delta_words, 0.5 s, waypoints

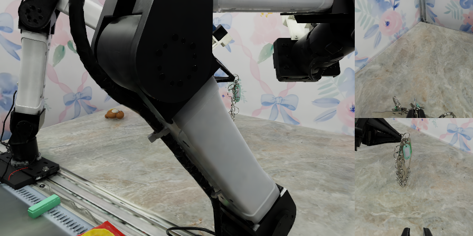R 206 93 551, -7 47 88, 100 1 8, 11. L 140 140 777, 93 36 5, 0 13 -99, 2. Camera 361, 0 31 95, 100 1 0

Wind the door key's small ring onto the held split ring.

R right 0 close 1 L right 13 down 1 away 21 tipnear 7 ccw 6 tipright 1 close 2
